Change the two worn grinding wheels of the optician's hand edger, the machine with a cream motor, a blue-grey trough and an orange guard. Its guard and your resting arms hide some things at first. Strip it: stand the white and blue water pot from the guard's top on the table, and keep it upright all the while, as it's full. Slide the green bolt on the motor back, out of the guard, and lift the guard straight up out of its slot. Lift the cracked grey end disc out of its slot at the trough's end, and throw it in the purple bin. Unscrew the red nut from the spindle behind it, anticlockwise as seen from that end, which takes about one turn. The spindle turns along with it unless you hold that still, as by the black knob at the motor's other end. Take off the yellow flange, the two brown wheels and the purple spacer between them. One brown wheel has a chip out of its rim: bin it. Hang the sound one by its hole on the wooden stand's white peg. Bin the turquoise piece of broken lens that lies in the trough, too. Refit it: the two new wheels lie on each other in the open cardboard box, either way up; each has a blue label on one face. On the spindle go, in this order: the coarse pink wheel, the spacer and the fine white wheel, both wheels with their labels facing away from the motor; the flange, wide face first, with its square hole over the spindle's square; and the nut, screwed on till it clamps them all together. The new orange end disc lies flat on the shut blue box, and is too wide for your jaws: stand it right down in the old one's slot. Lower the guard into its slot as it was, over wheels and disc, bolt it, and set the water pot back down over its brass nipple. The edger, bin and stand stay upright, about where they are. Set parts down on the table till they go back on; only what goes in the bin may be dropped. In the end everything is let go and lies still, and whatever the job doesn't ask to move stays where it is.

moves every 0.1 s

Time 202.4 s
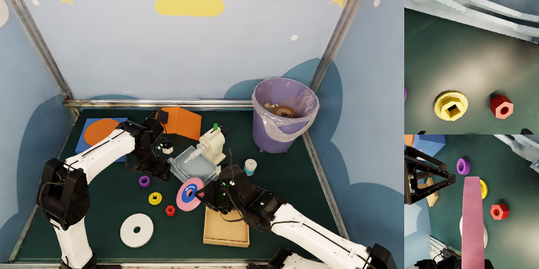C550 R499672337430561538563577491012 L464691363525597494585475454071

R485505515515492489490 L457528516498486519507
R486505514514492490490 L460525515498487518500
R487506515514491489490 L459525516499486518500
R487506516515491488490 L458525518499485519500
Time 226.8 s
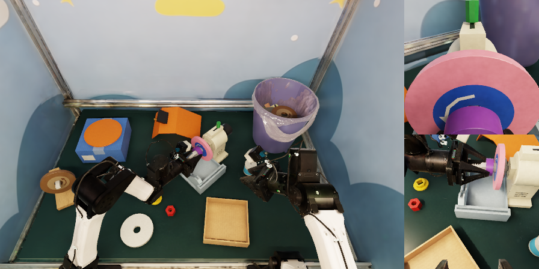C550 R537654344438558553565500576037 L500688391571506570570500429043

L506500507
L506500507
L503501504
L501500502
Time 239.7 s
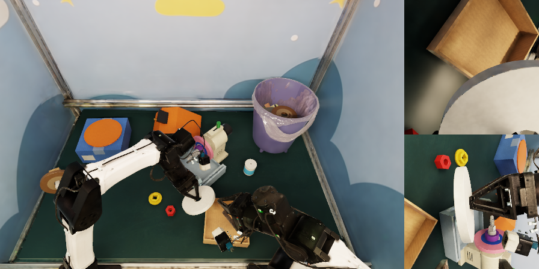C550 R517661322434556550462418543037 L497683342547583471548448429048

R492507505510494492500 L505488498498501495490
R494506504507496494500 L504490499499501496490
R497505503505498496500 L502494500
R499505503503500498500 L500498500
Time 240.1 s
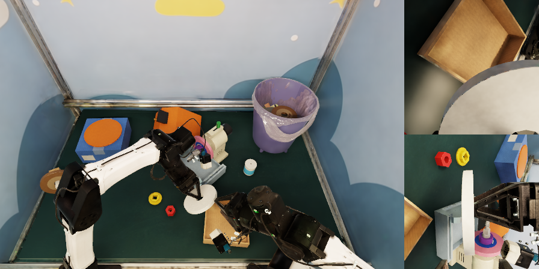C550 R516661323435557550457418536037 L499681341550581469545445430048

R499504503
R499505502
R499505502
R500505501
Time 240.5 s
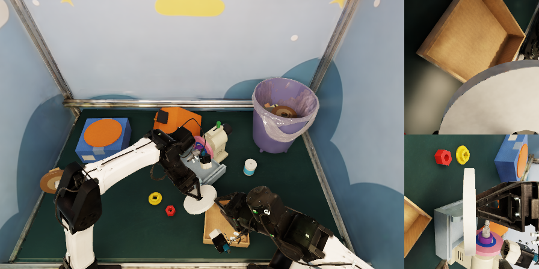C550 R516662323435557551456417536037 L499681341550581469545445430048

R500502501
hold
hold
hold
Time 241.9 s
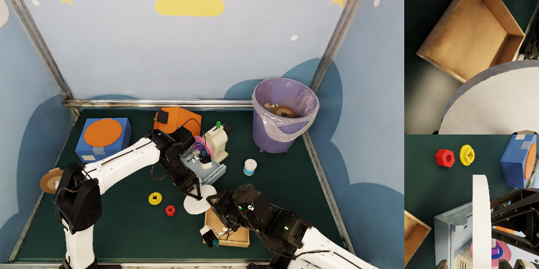C550 R510669328436558551454419536038 L499681341550581469545445430048

R493501506
R493502506
R493503506
R495502504
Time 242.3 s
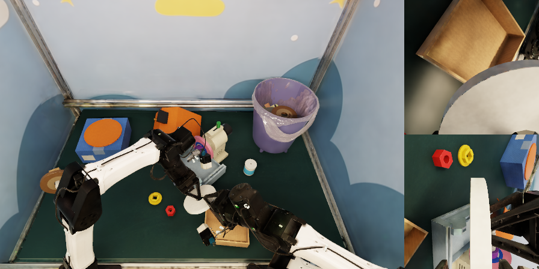C550 R508671330436558551455419536038 L499681341550581469545445430048

R497500503
R499498501
R499497501
R500498501
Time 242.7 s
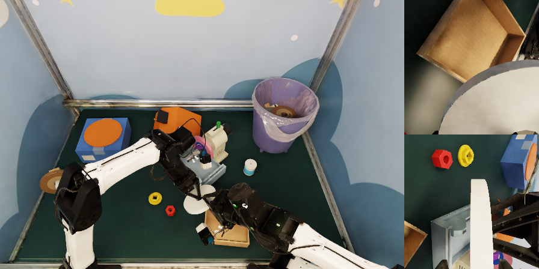C550 R507672330436558551455418536038 L499681341550581469545445430048

hold
hold
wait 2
R499499499500500500463
R499499499500500500463
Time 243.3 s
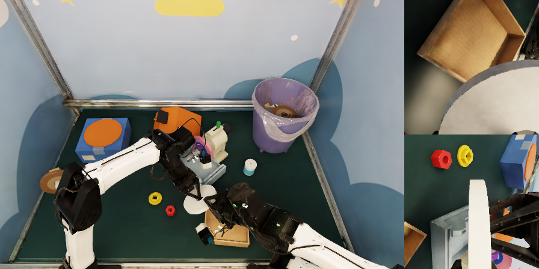C550 R507671331436557551455418535014 L499681341550581469545445429048

R500499500500500500484
R501501500499500499489
R501501500499500499489
R501501499499500499489
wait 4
L500500499500500500514
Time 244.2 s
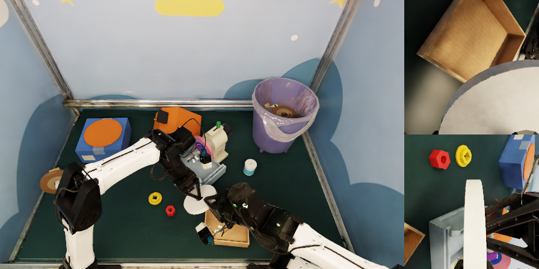C550 R507671331436557551455418535012 L499681341550581469545445429048

L500500499500500500514
L499500500500499500513
R498495501
R496490503503500504490
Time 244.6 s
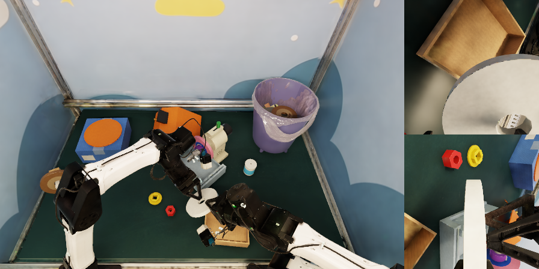C550 R508674330438561549452421538012 L499681341550581469545445429061

R495490503504500504490
R496490503504500504490
R496491503503500504490
R497492503503500503490 L492491503
R498495502 L485481508
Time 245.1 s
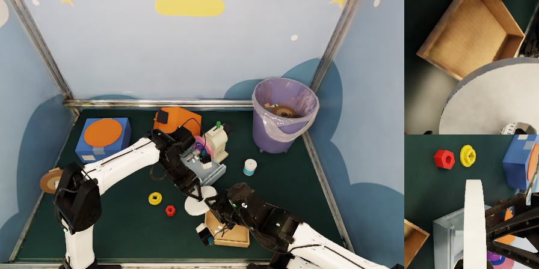C550 R507672330436558550454419536012 L498680341550581469545445430061

R499498501 L478478512500498502500
L474476514501497503500
L466494509501493508500
L460509506502490512500
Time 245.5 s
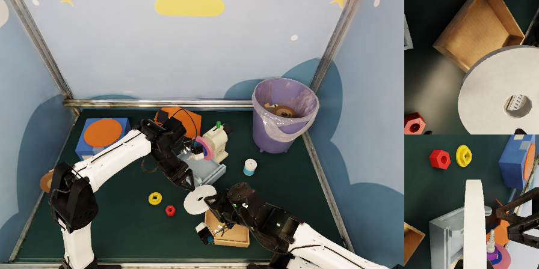C550 R507671331436557551455418536012 L491674345550582473550446432061

R501502500 L467513504502491512500
R501502500 L465520507502488514505
R501502500 L464524510503486515505
R501502500 L468522509502487513500
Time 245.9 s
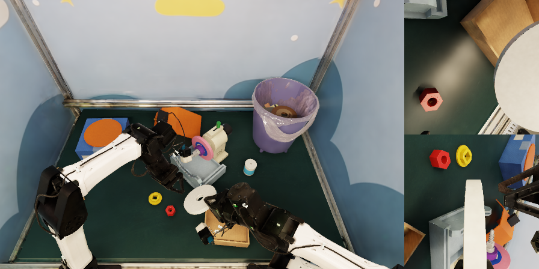C550 R507671331436557551455418535012 L482678345544587477561452437065

R496502504495505503490 L466520513504486514500
R490503507490510507490 L465521515505485515500
R490502508490510507490 L469519512504487513500
R487499510488512510490 L465521512504486514500
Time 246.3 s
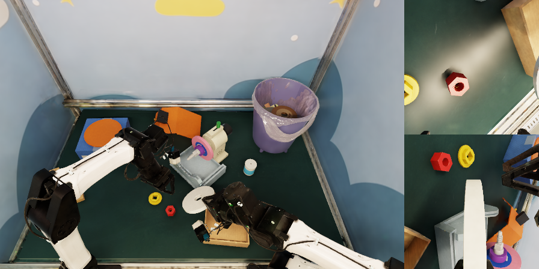C550 R506673332437559551458420542012 L473683347536592484574462445065

R485494512488514513490 L462522513504485515500
R486492511490512512490 L468519511503487513500
R485491512489514513490 L465520512504486514506
R485491513488515514490 L462521513504485516506
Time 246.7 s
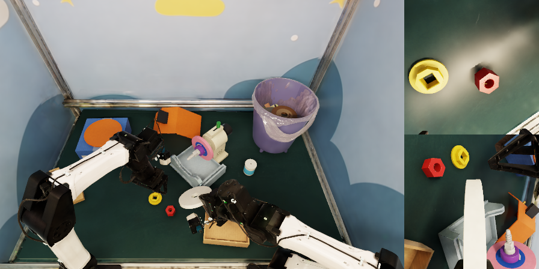C550 R502674335439560551472422557012 L463689349526596491585473456069

R486491512490513512490 L467518511503487514500
R486492513489514513490 L464519512504486515500
R486492513487515514490 L461521511504484516500
R487492512489513512490 L465519509503487514500
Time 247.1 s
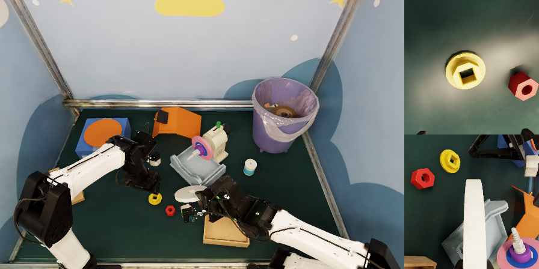C550 R499675338439560552487428568012 L454695351515599495593484467070

R488493513489514512490 L462519510503485515505
R488493515488516513490 L460520512504485516505
R490494514490514511490 L466518509504487514500
R489494515488515513490 L475512507503491511500
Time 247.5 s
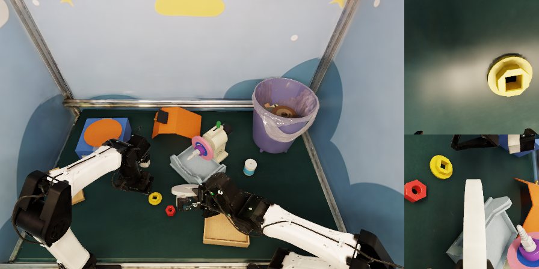C550 R496675341441561553501435576012 L445700353505600499598495479075

R489495516487516514490 L486506506503495507500
R487495518485518516490 L490504505502497505500
R487496520484519516490 L491504503501498504500
R489496521483521517490 L491503502500498504500
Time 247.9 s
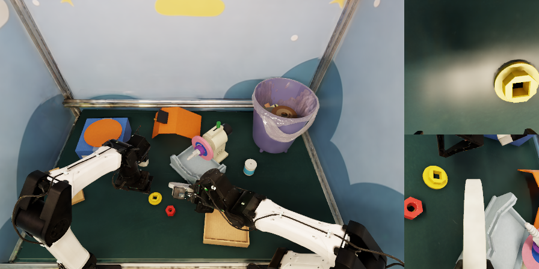C550 R493676344442562553517445582012 L444700354504600501598496481075

R490496522483521517490 L491503501500498504500
R490497521483521517490 L492503500500499504500
R491497521482521517490 L495503499499500503500
R492498521482521517490 L497502500
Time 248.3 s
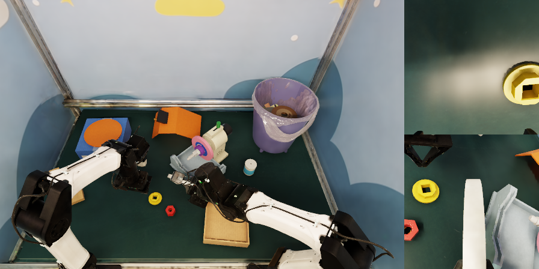C550 R491677349444563554539462584012 L442700354501600501598500482075

R493498522482521517490 L499502500
R493500522482520517490
R492502523482519517490
R493504526484518516490
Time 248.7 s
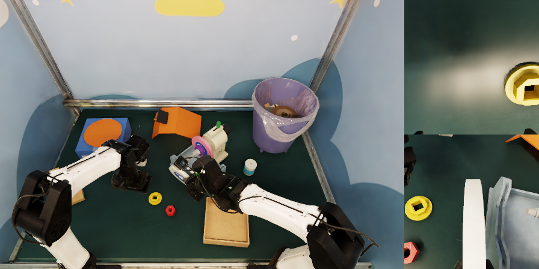C550 R490678356447565554561485578012 L442700354500600502598500482075

R493505529485516515490
R495504530490511511490
R496503528494507508490
R496501523497503506490
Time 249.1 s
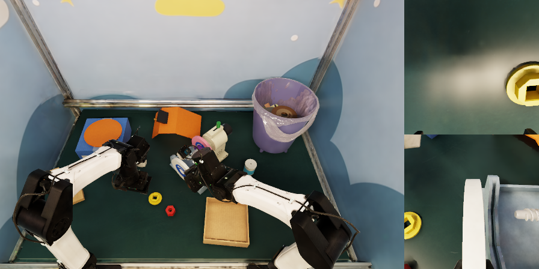C550 R490681364448566554570497571012 L442701354500600500598500482075

R495500518498501504490
R495499515499500504490
R496499514500500503490
R497500513 L501499501
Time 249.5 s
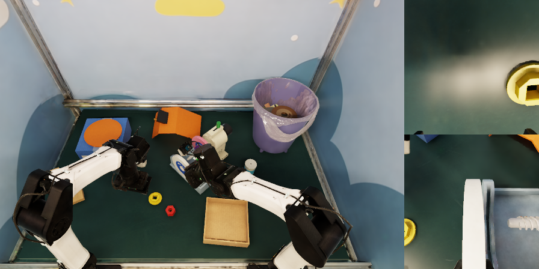C550 R490682368447565554571499570012 L442701354499600500598501482075

R498501514 L501499501
R498501514
R498500514
R497499511
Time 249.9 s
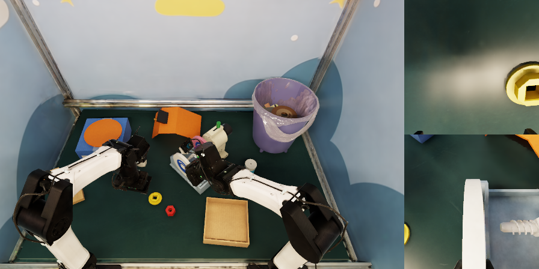C550 R490683370447565554572500570012 L442701354500600500598500482075

R496498508
R496498506
R496498505
R496498505
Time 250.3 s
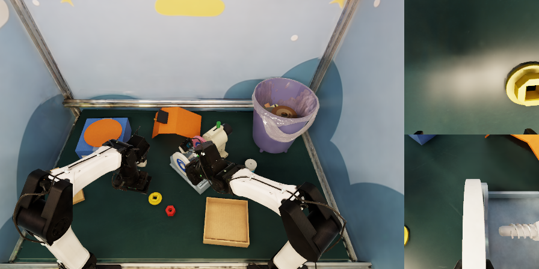C550 R490683371447565554571500570012 L442701354500600500598500482075

R497498504
R499499503
hold
hold
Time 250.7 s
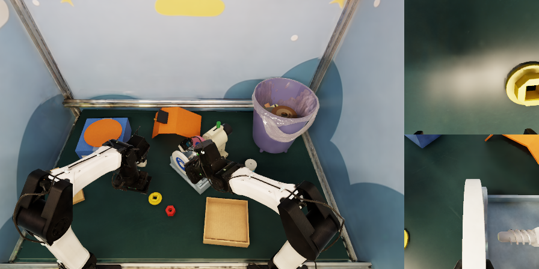C550 R489682372446564554571500570012 L442701354500600500598500482075

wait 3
R504500504 L515500499499498500500
R507500508 L530500499498496500500
R509501510 L538500498497494500500
R512501512 L540507495495492501500
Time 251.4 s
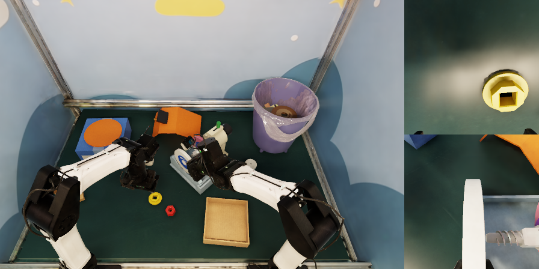C550 R491682374446564555572500570012 L449701355500600500598500482075

R512502512 L534513494494490501500
R508501509 L522512494495491501500
R508501509 L511510494496493501500
R509501510 L504507495499495501500
